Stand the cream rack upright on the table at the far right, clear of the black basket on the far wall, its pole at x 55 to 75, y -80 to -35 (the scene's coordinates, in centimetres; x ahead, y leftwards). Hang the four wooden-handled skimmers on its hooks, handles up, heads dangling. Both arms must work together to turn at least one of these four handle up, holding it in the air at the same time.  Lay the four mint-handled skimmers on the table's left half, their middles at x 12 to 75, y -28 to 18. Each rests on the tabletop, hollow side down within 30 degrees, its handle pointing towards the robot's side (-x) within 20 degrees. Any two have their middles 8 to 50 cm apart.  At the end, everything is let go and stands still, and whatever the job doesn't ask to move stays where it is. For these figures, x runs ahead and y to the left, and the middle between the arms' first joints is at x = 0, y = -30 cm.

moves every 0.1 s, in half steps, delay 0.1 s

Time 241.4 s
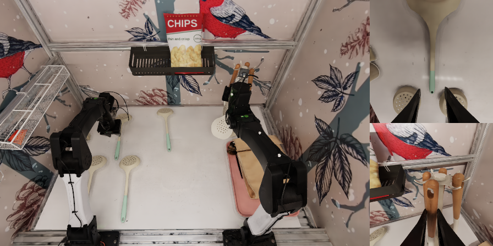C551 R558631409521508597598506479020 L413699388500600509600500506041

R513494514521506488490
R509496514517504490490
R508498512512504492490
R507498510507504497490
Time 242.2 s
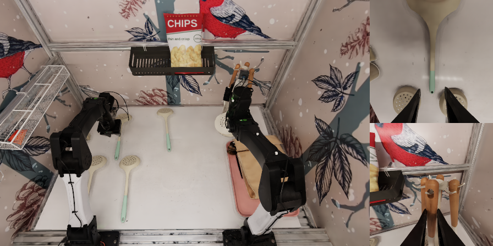C551 R560629410523498597597503477020 L413699388500600509600500506041

R503508505
hold
hold
hold
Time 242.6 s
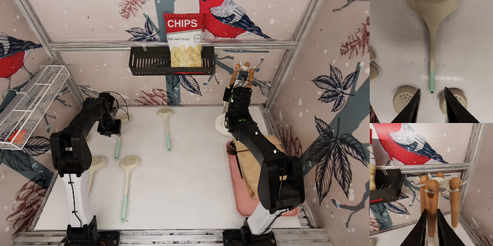C551 R560630411523498597597502477020 L413699388500600509600500506041

hold
hold
R500498500500500500515
R500500500500500500515
R500500500500500500513
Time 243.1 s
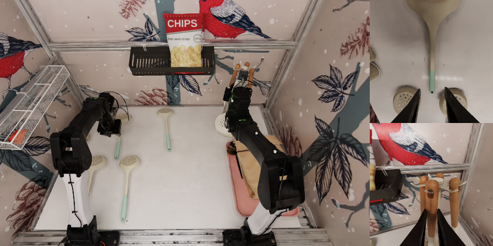C551 R560630411524498597597503477027 L413699388500600509600500506041

hold
R500504500
R500504500
R494504483
